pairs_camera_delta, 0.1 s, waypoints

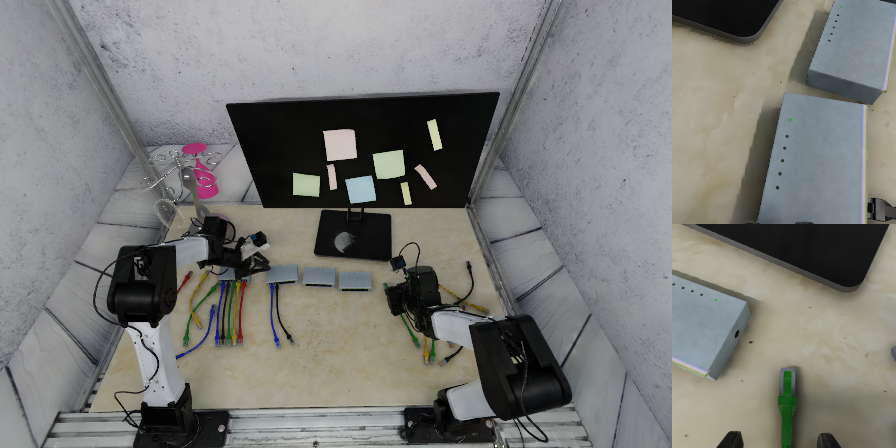R 168 191 931, -26 -6 96, 93 -28 24, 33. L -218 126 993, 75 25 61, 29 70 -65, 15. Camera 877, -1 -67 -74

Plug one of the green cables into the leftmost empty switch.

R: position x=+0 y=+4 z=+2 rotation rx=-0.7 ry=-0.4 rz=-0.1 grip=+1 | L: position x=+0 y=+0 z=+0 rotation rx=+0.3 ry=+0.4 rz=+0.5 grip=-1
